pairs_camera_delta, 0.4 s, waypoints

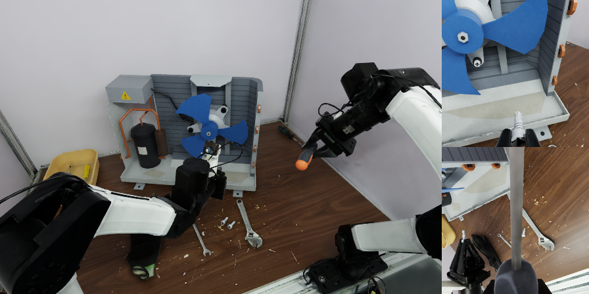R 233 7 628, -47 49 73, 69 72 -4, 24. L -14 68 712, 31 -34 89, 94 23 -24, 12. Camera 657, 0 -80 -59

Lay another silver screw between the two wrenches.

R: position x=+0 y=+0 z=+0 rotation rx=+0.1 ry=-0.1 rz=+0.0 grip=-24 | L: position x=-7 y=+123 z=-8 rotation rx=-14.6 ry=+8.0 rz=+12.3 grip=-5
